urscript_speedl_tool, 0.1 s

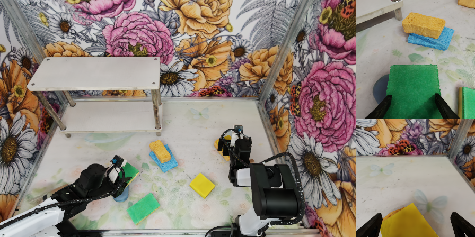R 258 779 538, 10 33 94, 99 -4 -9, 94. L -205 793 361, 48 60 64, 81 -1 -59, 53. Camera 880, 1 77 64, 100 -1 0

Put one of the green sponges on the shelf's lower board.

speedl(in_tool([0.000, 0.000, 0.000, 0.00, 0.00, 0.00]), a=5) # right
rq_move(0) # right
speedl(in_tool([0.039, -0.140, 0.022, 0.26, 0.06, -0.14]), a=5) # left
rq_move(139) # left
